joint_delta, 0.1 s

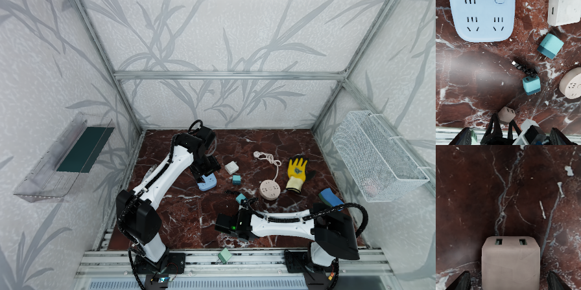R joints 74 101 61 -48 14 85, 123 -28 23, 25 -6 -97, -19 -98 1, 64. L joints -28 99 97 -77 13 -58, 291 102 198, 4 -29 -96, 47 -84 27, 64. Camera -80 77 864, 63 -1 -78, -1 -100 1

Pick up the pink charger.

R499499494505500500499
